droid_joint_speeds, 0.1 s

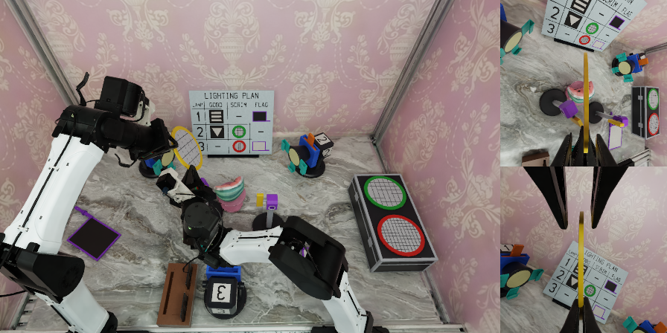R joints 62 119 73 59 54 -40, 364 103 261, 98 14 14, 5 -86 50, 4. L joints -16 98 118 -72 15 -32, 385 148 334, 50 -41 -77, 6 -87 50, 22. Camera -127 -39 879, 63 -1 -77, -1 -100 1

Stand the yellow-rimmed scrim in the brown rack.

[0.00, 0.00, 0.00, 0.00, 0.00, 0.00, 1.00, -0.02, 0.01, -0.09, 0.09, -0.02, -0.02, 0.76]
